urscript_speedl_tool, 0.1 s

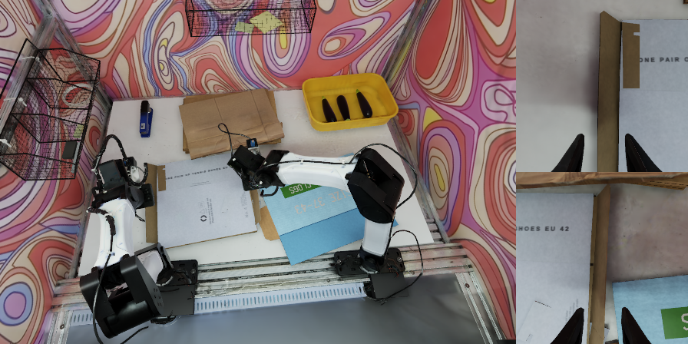R -8 830 458, -14 88 46, 97 3 24, 35. L -357 826 389, -12 88 46, 98 2 22, 35. Camera 918, 0 87 50, 100 0 0

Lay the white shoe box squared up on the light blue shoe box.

speedl(in_tool([0.003, -0.003, 0.001, 0.03, 0.02, -0.03]), a=5) # right
rq_move(153) # right
speedl(in_tool([0.000, 0.000, 0.000, -0.02, 0.00, 0.03]), a=5) # left
rq_move(153) # left
